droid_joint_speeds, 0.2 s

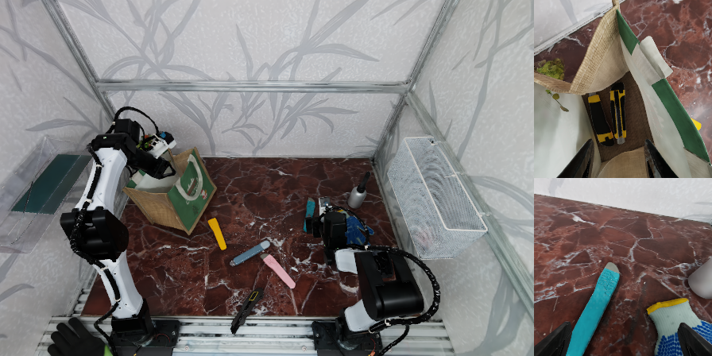R joints 9 88 24 35 7 -4, 383 -270 81, 87 0 -48, 7 -99 13, 95. L joints 7 117 122 -73 24 36, 469 290 235, 38 -37 -85, -59 -80 10, 44. Camera -120 -62 929, 63 0 -78, 1 -100 0

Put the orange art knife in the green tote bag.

[0.00, 0.00, 0.00, 0.00, 0.00, 0.00, 0.00, -0.30, -0.69, -0.46, 0.16, -0.37, -0.86, 0.54]
